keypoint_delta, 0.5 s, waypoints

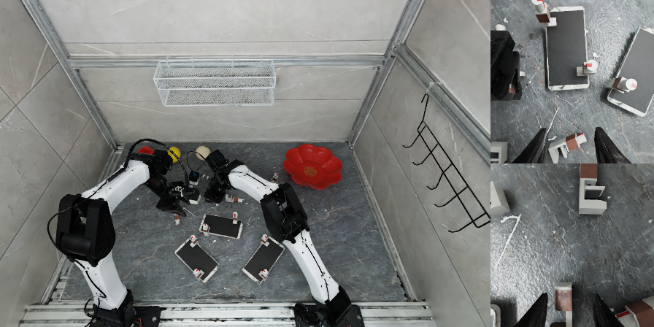R -146 847 545, -47 88 13, 26 0 97, 44. L -215 770 443, 47 88 -12, -25 0 -97, 43. Camera 879, 0 76 65, 100 0 0

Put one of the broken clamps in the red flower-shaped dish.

R495512496503503498502503499 L500500500499499496501499505
